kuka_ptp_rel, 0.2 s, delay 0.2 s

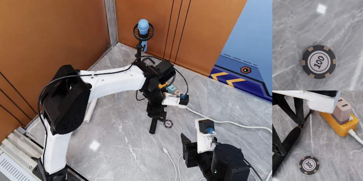R joints 40 80 41 13 0 0, 320 -37 168, 68 57 -45, 65 -76 0, 54. L joints -22 117 91 -49 18 45, 397 90 91, 13 -39 -91, -94 -33 1, 66. Camera 42 7 709, 51 30 -80, 51 -86 0

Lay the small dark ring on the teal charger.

R: PTP_REL {A1 -0.05, A2 -0.01, A3 -0.09, A4 0.11, A5 -0.05, A6 -0.03}
R: GRIP(54.8)
L: PTP_REL {A1 0.04, A2 -0.08, A3 -0.03, A4 -0.14, A5 0.00, A6 0.11}
L: GRIP(66.2)
